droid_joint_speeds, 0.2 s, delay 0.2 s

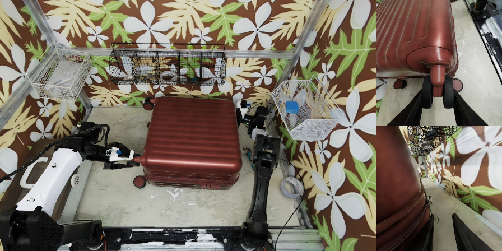R joints -14 156 115 39 -79 0, 615 -281 95, 41 91 -2, 91 -41 -6, 31. L joints -3 75 66 -63 46 92, 257 175 208, 17 -72 -67, -95 6 -31, 46. Camera -110 -55 899, 62 0 -79, 0 -100 1

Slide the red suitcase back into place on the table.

[-0.01, -0.22, -0.56, 0.57, 0.02, 0.23, 0.65, -0.02, -0.50, -0.30, 0.00, -0.03, -0.07, 0.62]
